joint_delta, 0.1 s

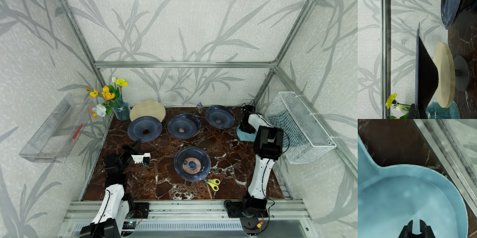R joints -9 130 101 -45 24 21, 474 -453 34, 17 -44 -88, -58 -77 27, 19. L joints 14 47 10 34 36 91, 295 264 196, 91 -42 -6, -5 2 -100, 2. Camera -116 47 890, 64 0 -77, 0 -100 0

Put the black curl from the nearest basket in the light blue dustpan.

R497507496509517497495 L500500500500500500498
